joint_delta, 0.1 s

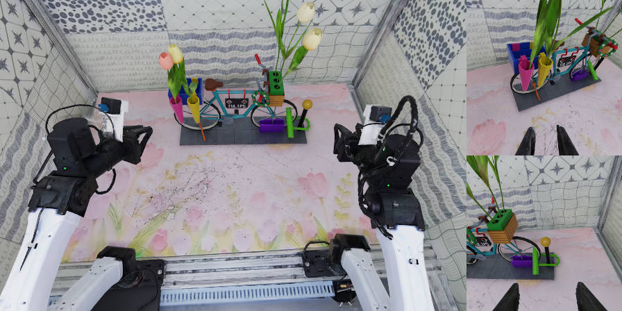R joints -9 33 42 -22 -10 4, 275 -307 311, 97 6 -25, 3 -99 -11, 49. L joints -9 48 54 -29 19 0, 288 208 320, 80 -47 -38, -44 -88 16, 18. Camera -117 2 858, 51 -2 -86, -5 -100 -1

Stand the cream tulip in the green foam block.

R447498525453434486499 L500500500500500500501
